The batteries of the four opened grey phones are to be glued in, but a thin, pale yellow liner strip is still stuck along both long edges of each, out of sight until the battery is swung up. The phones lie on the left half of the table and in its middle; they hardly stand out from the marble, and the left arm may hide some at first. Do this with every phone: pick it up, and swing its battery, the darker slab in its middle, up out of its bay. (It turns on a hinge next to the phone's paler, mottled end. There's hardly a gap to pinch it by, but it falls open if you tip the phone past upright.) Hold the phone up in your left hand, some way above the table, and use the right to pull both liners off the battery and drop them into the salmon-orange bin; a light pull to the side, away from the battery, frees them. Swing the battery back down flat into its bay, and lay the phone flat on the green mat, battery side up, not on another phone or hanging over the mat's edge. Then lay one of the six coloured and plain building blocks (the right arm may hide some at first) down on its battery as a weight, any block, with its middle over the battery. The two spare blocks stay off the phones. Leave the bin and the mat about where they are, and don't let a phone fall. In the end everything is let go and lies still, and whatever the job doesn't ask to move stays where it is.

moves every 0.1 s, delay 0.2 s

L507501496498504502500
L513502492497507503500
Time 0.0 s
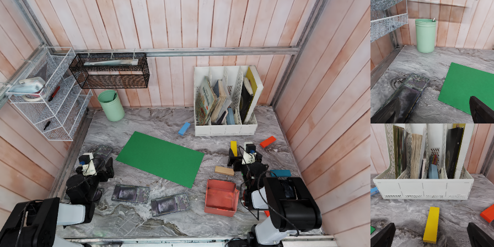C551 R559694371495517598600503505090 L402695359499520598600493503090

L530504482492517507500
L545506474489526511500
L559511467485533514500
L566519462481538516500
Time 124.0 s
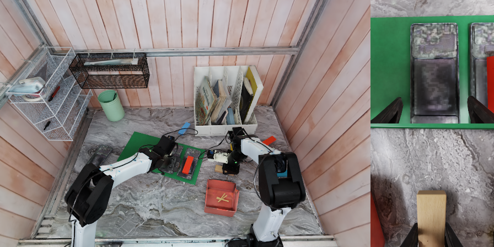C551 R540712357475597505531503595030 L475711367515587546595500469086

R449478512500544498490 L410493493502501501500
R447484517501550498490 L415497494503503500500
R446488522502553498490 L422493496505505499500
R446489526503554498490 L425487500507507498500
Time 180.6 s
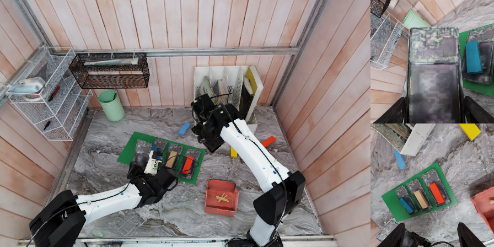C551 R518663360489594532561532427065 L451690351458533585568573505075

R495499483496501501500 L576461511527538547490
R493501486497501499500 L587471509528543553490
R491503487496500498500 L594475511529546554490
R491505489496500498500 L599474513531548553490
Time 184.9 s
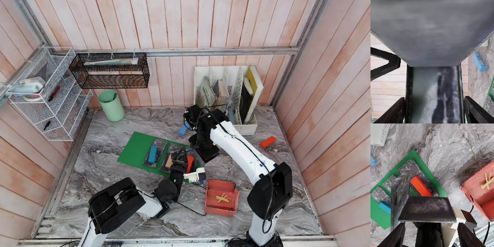C551 R513677354496599515554515417065 L495684362525486596492598516075

R495497501502503505500
R496495500502502504500
R497493500501501504500
R497493499501501504500
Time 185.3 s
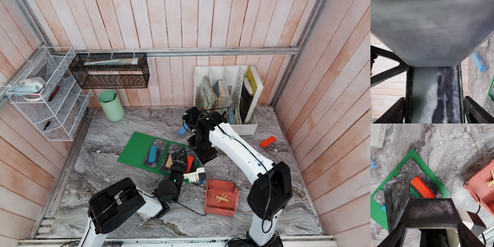C551 R512679354495599516550517415065 L495684362525486596492598516075

R497494499501501503500
R498494499501501503500
R498494499
R498496499
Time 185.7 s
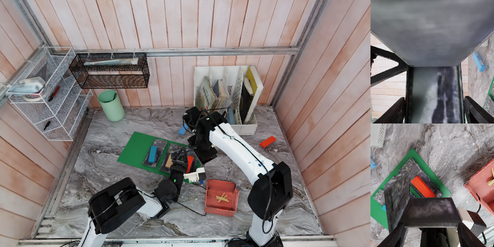C551 R512678354494598516550517415065 L495684362525486596492598516075

R499498500
hold
hold
hold
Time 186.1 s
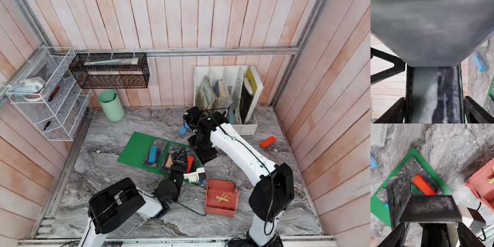C551 R511677354492598517549518415065 L495684362525486596492598516075

R500500501
R500502501
R499503502
R499505502
R500506502
R500508501
R501508500
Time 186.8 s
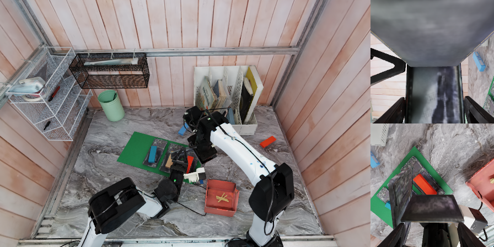C551 R511677355491598518549520415065 L495684362525486596492598516075

R501507500
R501505500
R501505500
R501505499
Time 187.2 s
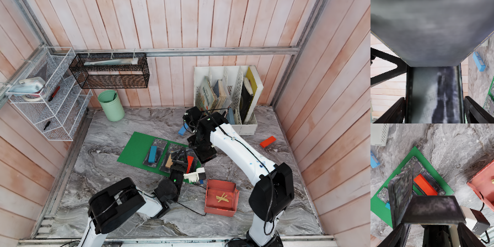C551 R511678355491598518549520415065 L495684362525486596492598516075

R501505500
R501505499
R501503500
R501503500
R501502500
R501502500
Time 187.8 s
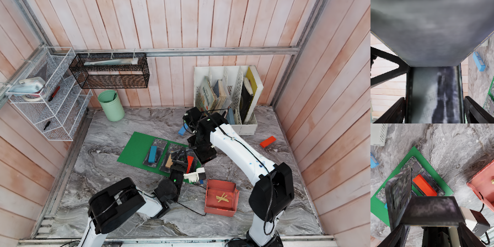C551 R511679354492598517549519415065 L495684362525486596492598516075

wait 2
R500501500499500500477
R500501500499500500477
R500501500500500500486
R499501500500499500492
R499501500500500500492
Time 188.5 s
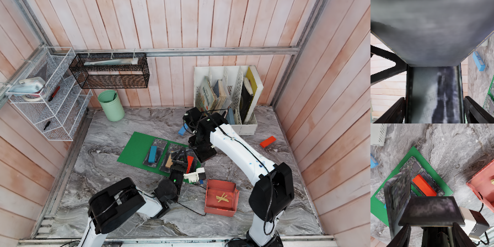C551 R511679354492598517549519415051 L495684362524486596492598516075

R500501500500500500492
R501493499
R501485497
R502471495502500501490
R503457494504500503490
R505449493507500503490 L500505501
R506443492509500504490 L501512502497499505490
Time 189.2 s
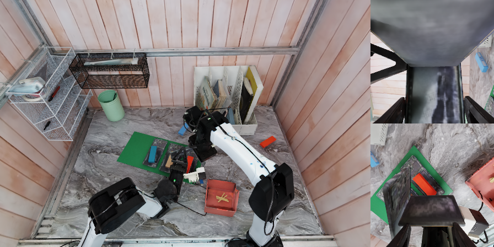C551 R511675354491598517549519415051 L495681361525482595496598519075

R506448493510501504490 L501520502495499507490
R507452494510501504490 L500527503494498510490
R507460495509501504490 L499532504492498512490
R505463497510501504490 L498536504492497513490
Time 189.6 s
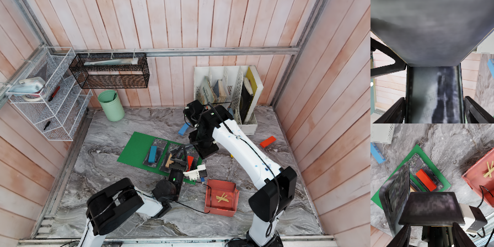C551 R511667352490598517549520415051 L496675360525475594505597524075

R504466498510501504490 L498538505491497514490
R504467499510501504490 L497539505491497514490
R504467499510501504490 L497539505491497514490
R504467499510501504490 L497539505491497514490
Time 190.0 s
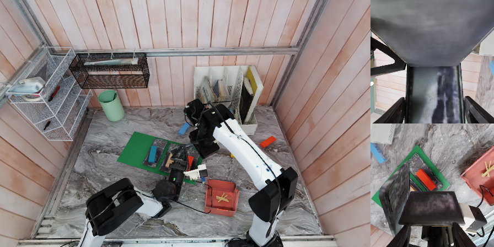C551 R511667352490598517550520415051 L496674360526475593506597525075

R503469499510501504490 L497540505491496515490
R503474500508502504490 L496544506490496516490
R503483501506502503490 L494550506489495517490
R502503501 L495537505493496512490
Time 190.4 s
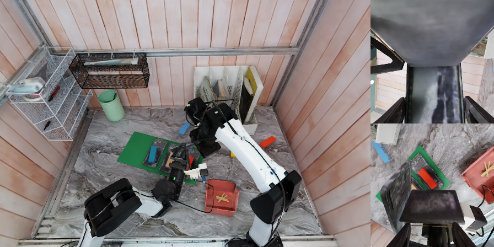C551 R512657351486596526548529417051 L497675360526477594503597523075

R498528504492500494490 L497505503
R495535506490499493490 L501482501505500494490
R496529504492499495490 L502476500506501491490
R497515502495499498490 L502477500506501491490
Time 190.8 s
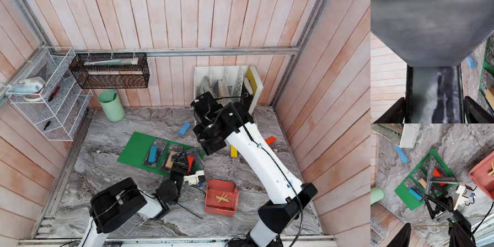C551 R513654351485594529547533418051 L494690361525493597484598512075

R498502501 L502479500505501492490
R497497501 L502483499504501494490
R497497500 L501489499502501496490
R497497500 L501493499501501497490
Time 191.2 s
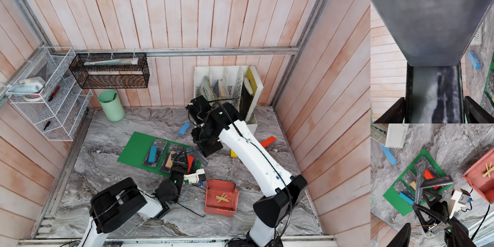C551 R513659351488596525548527417051 L495686362524488596489598515075

R497497500 L501495499
R498498501 L501495499
L501496499
L501497500
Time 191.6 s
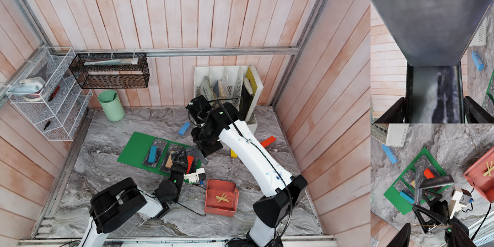C551 R512658351487596525548528417051 L495685361524486596491598516075

hold
hold
hold
hold
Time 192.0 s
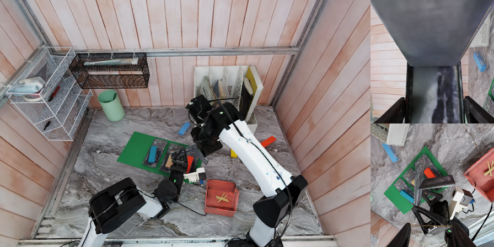C551 R512658351487596525548528417051 L495684361524486596492598517075

hold
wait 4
R505500494501497499490
R510500488502494498490
R524501472505485496490 L500501500498501496490
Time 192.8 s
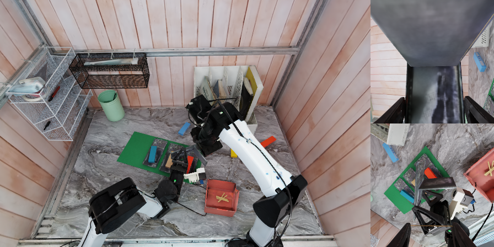C551 R512658351486596525549529417051 L495684361525485596493598517075

R537497457508478495490 L500501500497502490490
R545498449511471494490 L501500500493504476490
R546501450513468494490 L501499499490506463490
R537523460512468493490 L501498499486508446490
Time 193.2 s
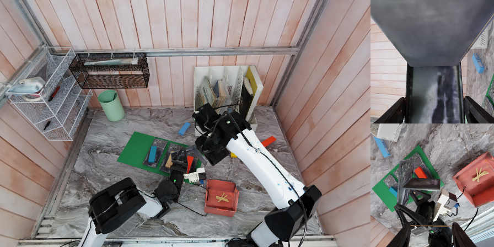C551 R521660339486596526563529428051 L495684361525486596500599514075

R528541470510469493490 L502497499484510433490
R516559483508472494490 L502496498482511425490
R507566492509475496490 L502495498480511420490
R501560499510478498490 L501496498479511419490
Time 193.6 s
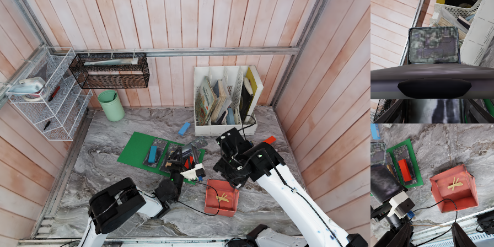C551 R533671325485595528583528452051 L495684362525487596553585498075

R498551503511481500490 L501496498479511418490
R495534508511485502490 L502497498479512418490
R495525508509489502490 L503499498478512418490
R495516508508493502490 L507501495481511418490
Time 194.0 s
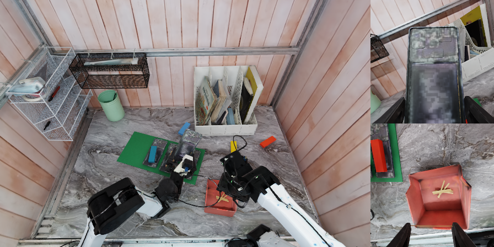C551 R536692322484595528592525469051 L495683362524486596596520479075

R496513506506496502490 L512501493483509417490
R497508504504498502516 L517502490485506418490
R498504503503499502516 L517510489485505420490
R498502502503499502512 L513520491485504429490
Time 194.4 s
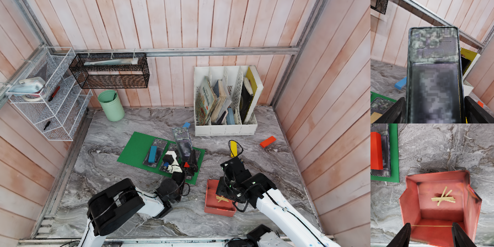C551 R535696324482593531593526476054 L499679360521482596575440472075

R499503500 L509525493486502437490
R500503499 L506524495488501448490
R500502498 L505522496489500457490
L503522496491500471490
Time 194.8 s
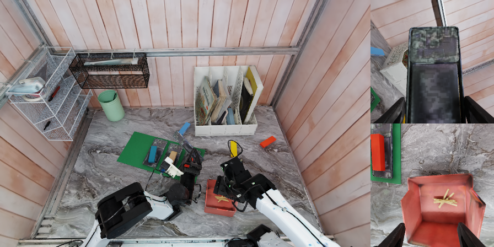C551 R534697324481593533593527477065 L504678358513481597516404479075

L503524497493500482490
L503526498494499493490
L503526499495499500490
L503526499495499505490
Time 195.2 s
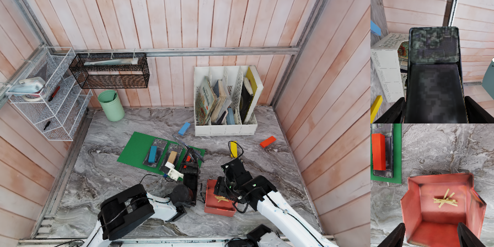C551 R534697324480592533593529478065 L504677357508481598484403483075

L504526499495500507490
L504526499496500508490
L504526499496500509490
L504524499496500509490
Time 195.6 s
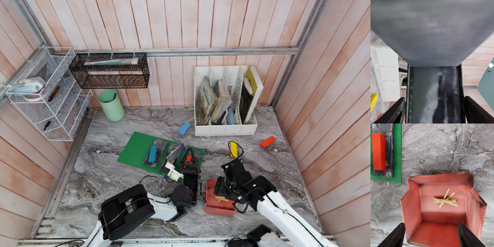C551 R534697324480592533593529478065 L504678357507482598480403484075

L503517498497500507490
L501507498499500505490
L499502499
L498501500
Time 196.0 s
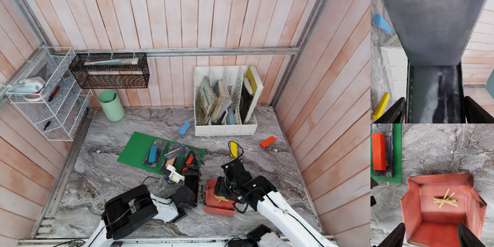C551 R534697324480592534593529478065 L505684357509486599486402487075

L498501500
L498501500
L498501500
hold
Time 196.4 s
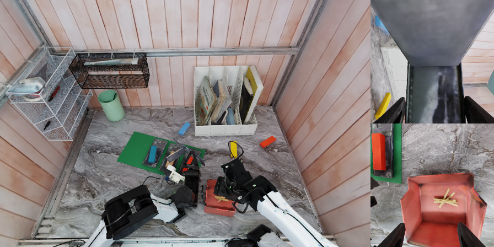C551 R534697324480592533593529478065 L505684357509486599488402487075

hold
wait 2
R500492500500499499500
R500484500500498499500
R500460501502494496500
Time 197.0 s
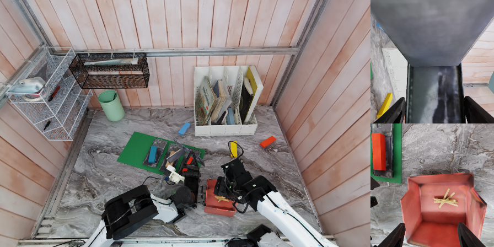C551 R534697324480592533593529478065 L505684357509486599489402487075

R499438502504490495500
R500422502505487492500
R504421497504485489500
R501432496502484486500
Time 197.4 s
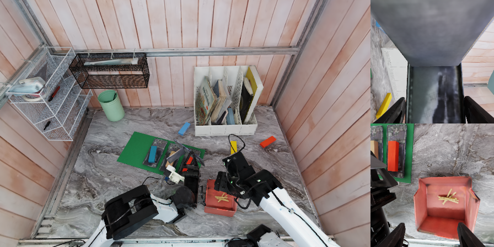C551 R533680326478590537594530484065 L505684357509486599488402487075

R497443497502483484500
R480466506502481482500
R466483516504480481500
R451499528506478480500
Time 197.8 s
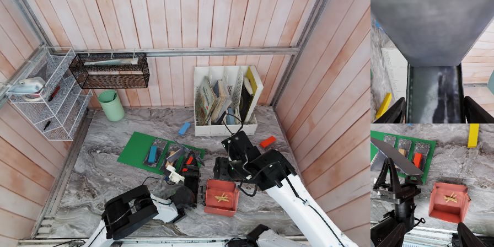C551 R528658328479590539598521502065 L505684357509486599488402487075

R442505537508478481500
R435504543511478483500
R430502547514477486500
R431500546514477487500
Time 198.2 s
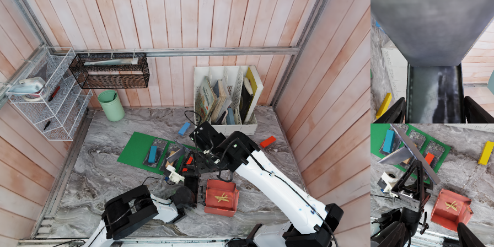C551 R510661337488593536596502527065 L505684357509486599488402487075

R433500545514477488500
R445503539510481488500
R457509532506484488500
R478519521498491487500
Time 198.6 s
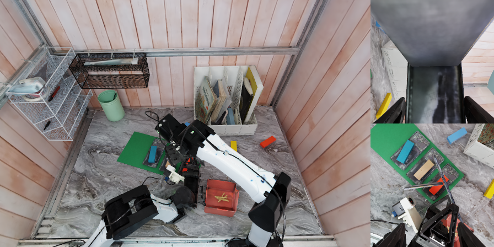C551 R488663351489590542587489547065 L505684357509486599488402487075

R494528512491496485500
R504528505489499486500
R506524501489500488500
R507515498492500492500
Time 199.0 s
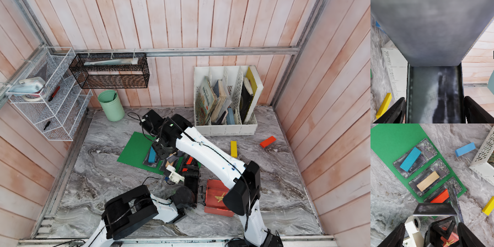C551 R481670357496593538582482554065 L505684357509486599488402487075

R505507497495500495500
R503504496497499497500
R501503498
R499503499
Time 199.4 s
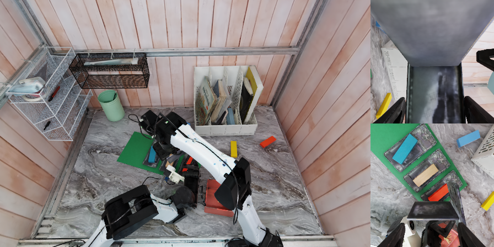C551 R483673357501595532582480554065 L505684357509486599488402487075

R500503499
R499503500
R499503500
R499503500
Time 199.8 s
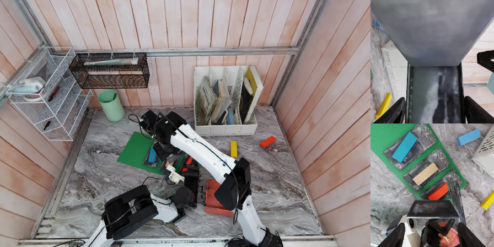C551 R483672356502595532581480555065 L505684357509486599488402487075

hold
hold
hold
R501503500498502501500
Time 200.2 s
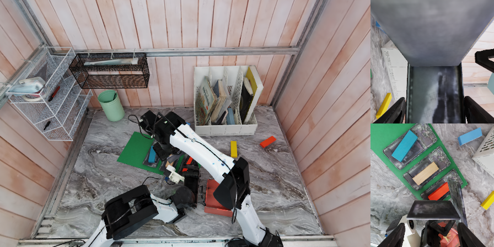C551 R483673356502595531581480555065 L505684357509486599488402487075

R503506500496503501500
R503508500496503501500
R504509501496503501500
R503509501497503500500
R502510500498502500500
R501509500
